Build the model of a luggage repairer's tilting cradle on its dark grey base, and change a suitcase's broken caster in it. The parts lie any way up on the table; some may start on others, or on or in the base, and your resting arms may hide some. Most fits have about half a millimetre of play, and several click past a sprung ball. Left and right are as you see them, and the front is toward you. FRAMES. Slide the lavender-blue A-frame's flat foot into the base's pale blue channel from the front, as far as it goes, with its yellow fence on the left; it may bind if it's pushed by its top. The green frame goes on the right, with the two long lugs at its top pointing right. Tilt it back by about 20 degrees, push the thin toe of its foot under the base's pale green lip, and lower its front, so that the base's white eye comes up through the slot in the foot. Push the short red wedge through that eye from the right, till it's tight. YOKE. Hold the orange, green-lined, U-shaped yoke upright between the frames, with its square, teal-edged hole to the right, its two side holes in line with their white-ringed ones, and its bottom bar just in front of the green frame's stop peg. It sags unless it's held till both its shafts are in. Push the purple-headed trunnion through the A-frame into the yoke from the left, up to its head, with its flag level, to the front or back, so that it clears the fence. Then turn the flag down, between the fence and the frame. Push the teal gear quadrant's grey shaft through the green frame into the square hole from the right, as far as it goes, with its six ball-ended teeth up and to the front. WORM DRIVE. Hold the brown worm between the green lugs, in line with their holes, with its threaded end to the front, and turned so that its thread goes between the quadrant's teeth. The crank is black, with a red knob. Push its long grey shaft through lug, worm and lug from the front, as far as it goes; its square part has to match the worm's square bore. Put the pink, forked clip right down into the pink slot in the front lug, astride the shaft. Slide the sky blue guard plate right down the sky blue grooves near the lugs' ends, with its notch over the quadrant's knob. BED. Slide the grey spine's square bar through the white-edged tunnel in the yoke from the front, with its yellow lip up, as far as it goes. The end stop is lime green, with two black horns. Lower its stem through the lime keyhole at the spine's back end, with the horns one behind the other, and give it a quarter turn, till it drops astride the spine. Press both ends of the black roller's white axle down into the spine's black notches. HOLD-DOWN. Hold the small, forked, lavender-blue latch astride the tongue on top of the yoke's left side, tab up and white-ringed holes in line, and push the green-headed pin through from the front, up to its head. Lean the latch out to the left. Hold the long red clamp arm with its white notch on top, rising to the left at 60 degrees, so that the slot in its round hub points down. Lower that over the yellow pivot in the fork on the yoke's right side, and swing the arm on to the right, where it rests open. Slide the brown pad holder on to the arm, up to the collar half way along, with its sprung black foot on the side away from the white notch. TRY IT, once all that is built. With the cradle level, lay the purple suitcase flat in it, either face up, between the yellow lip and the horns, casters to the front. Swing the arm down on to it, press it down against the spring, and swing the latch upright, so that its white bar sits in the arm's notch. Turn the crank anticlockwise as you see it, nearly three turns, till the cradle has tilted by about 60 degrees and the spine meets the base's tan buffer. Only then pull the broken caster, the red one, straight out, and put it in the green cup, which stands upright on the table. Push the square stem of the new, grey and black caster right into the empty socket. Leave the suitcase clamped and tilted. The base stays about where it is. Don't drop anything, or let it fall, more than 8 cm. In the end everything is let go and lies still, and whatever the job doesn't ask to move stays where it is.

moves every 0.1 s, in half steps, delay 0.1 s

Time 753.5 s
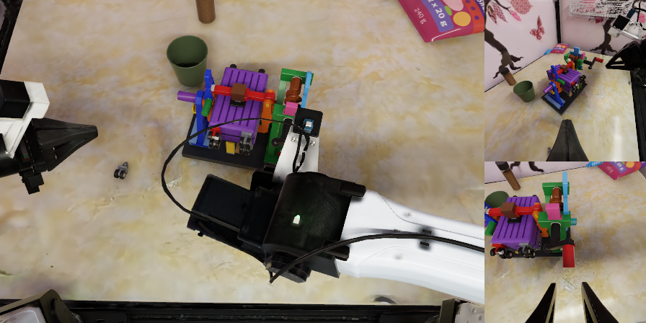C566 R523635304516571568597501475033 L454624312585529545546502411000

R504502498
hold
hold
hold
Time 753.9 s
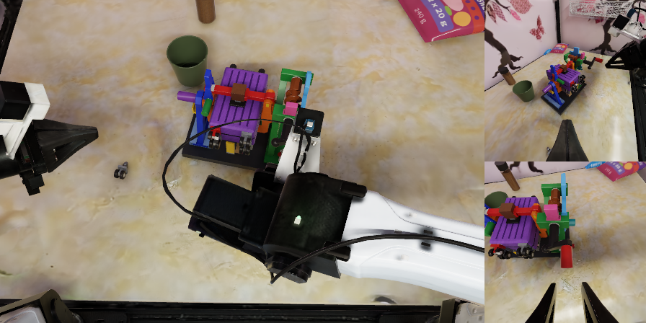C566 R523635303517571568597500475033 L454624312585529545546501411000

hold
R500500512
R499500524
R500500532
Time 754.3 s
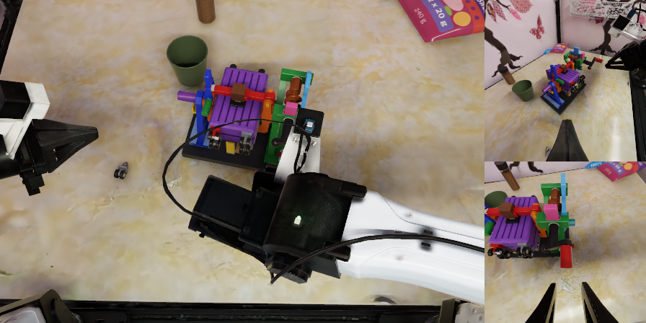C566 R523635303517571568597500475033 L454624312585529545547500412000

R501500536
R495500527
R493502525
R493502523
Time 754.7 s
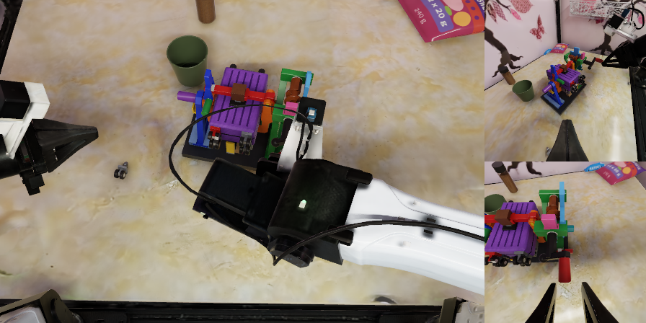C566 R525635307519570568597499475033 L454624312585529545547501412000

R495502525
R497504525
R497504523499500504500
R497504523
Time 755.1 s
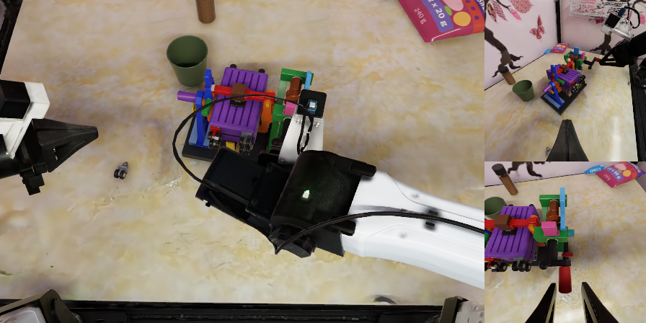C566 R525634310519570569597498475033 L454624312585529545547501412000

R496506517
R493506511
R493506507
R493506507
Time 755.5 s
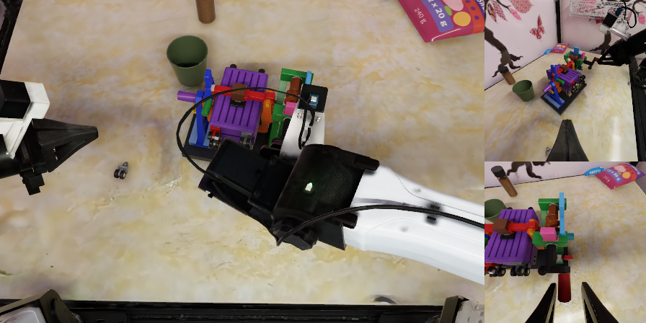C566 R526634311519570569597498475033 L454624312585529545547501412000

R493506507
R493506507
R493506505
R494506503
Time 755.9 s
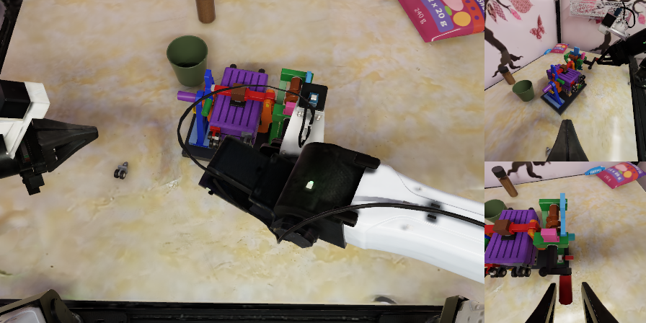C566 R525634312518570569597499475033 L454624312585529545547501412000

R496504501
hold
hold
R500502500500502498466
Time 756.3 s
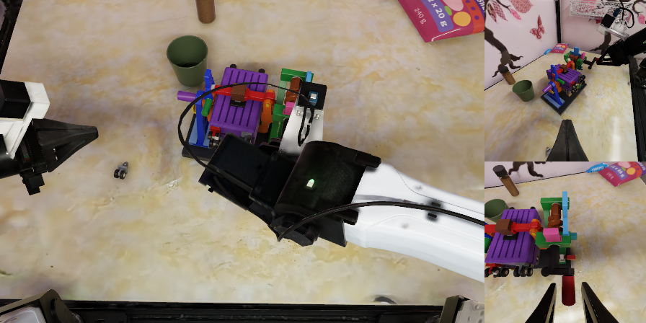C566 R525635312517571568597501475033 L454624312585529545547501412000

R500502500500502498466
R500502500500502498486
R500502500500502498486
R500500500500502498486
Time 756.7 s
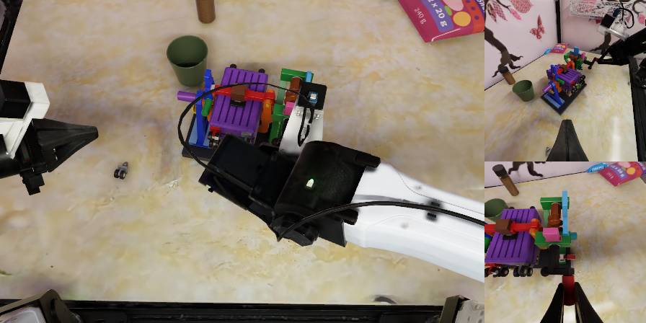C566 R525635312517571568597500475014 L454624312585529545547501412000

hold
R498496500
R498496500
R498496500
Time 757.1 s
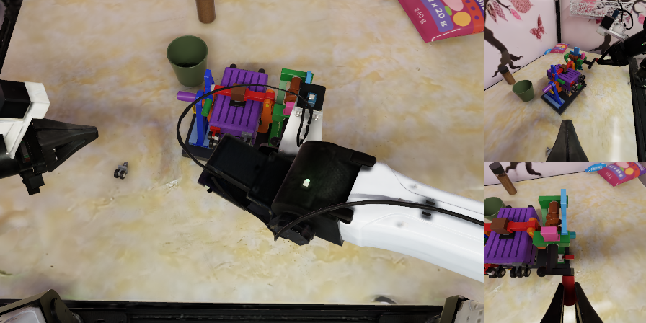C566 R525635312519571568597499475014 L454624312585529545547501412000

R498496500
R498496500
hold
hold
hold
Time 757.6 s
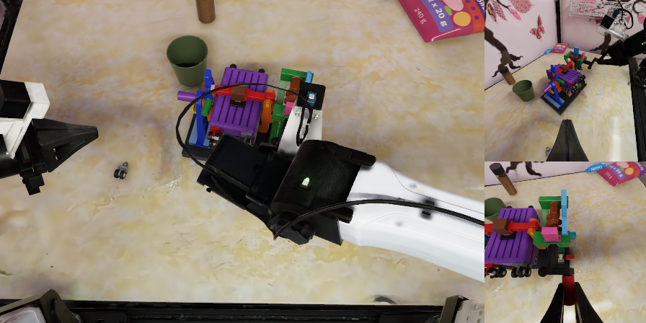C566 R525635312519571568597499475014 L454624312585529545547501412000

R496494501502500502507
R492490501
R488486502
R490488503
R490490503
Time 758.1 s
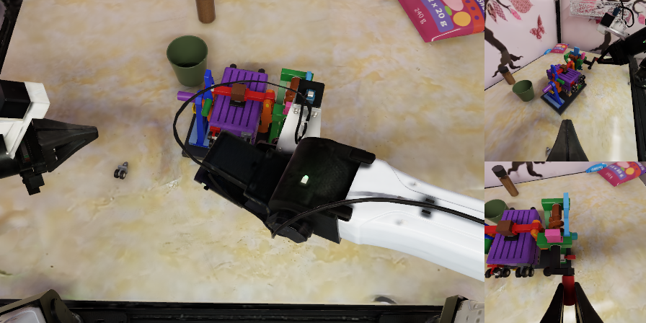C566 R524634312518571568597500474014 L454624312585529545547501412000

R488492504
R490494503
R486494504
R484496504
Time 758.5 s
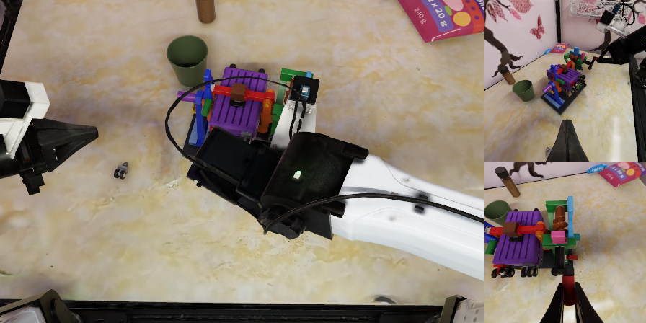C566 R522633313518571568597500474014 L454624312585529545547501412000

R484496504
R482498504502498502500
R484500504
R484500504
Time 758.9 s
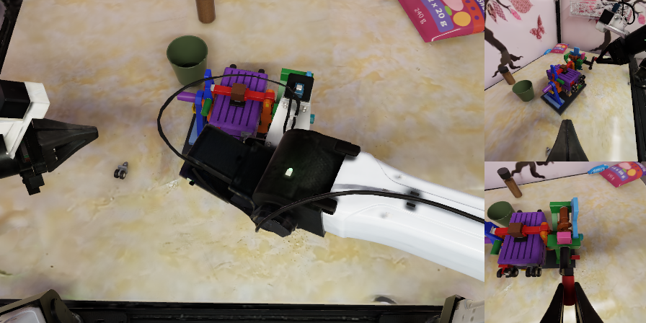C566 R521632313518571568597500474014 L454624312585529545547501412000

R482502504
R480504505
R482506502
R480508505
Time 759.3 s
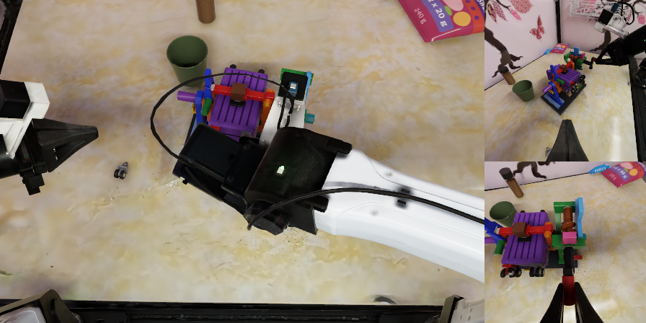C566 R519632314518571568597500474014 L454624312585529545547501412000

R482510504
R484508502
R484512502
R484514502
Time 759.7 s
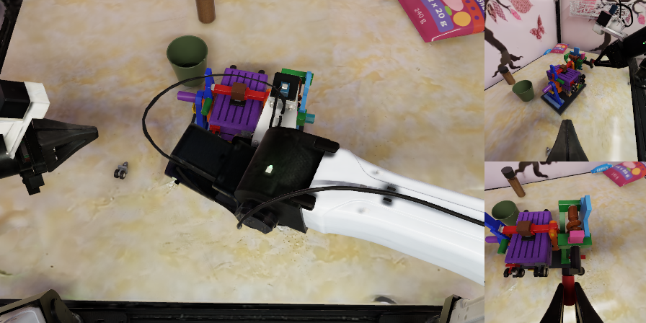C566 R517633314518571568597501474014 L454624312585529545547501412000

R486514502
R486516502
R488518502
R490516501
